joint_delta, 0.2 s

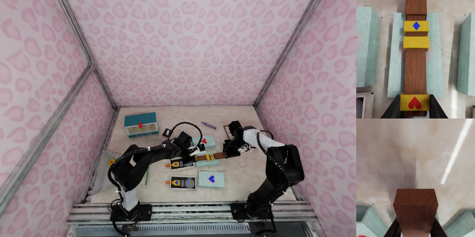R joints 8 98 65 -55 -12 91, 293 -227 50, -2 21 -98, -99 -12 -1, 34. L joints -42 105 62 -15 24 34, 271 -35 53, 8 -62 -78, -99 -13 0, 35. Camera -112 66 893, 64 0 -77, -1 -100 0

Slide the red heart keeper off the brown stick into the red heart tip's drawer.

R500500500500500501466 L536452450481513538465
